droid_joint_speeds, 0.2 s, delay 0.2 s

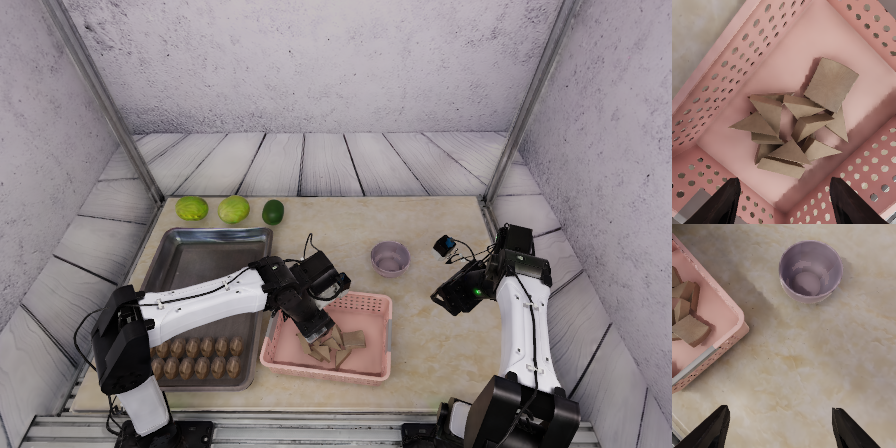R joints -19 70 64 -65 -29 -54, 267 -312 190, 43 37 -83, 64 -77 -1, 70. L joints -56 101 82 -56 -1 -2, 222 -15 121, 18 -21 -96, -81 -59 -2, 61. Camera -166 -79 887, 67 2 -74, 1 -100 -2

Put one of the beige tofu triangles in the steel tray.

[-0.01, 0.00, 0.01, -0.02, -0.02, -0.01, 0.19, 0.00, 0.00, 0.00, 0.00, -0.03, -0.01, 0.30]
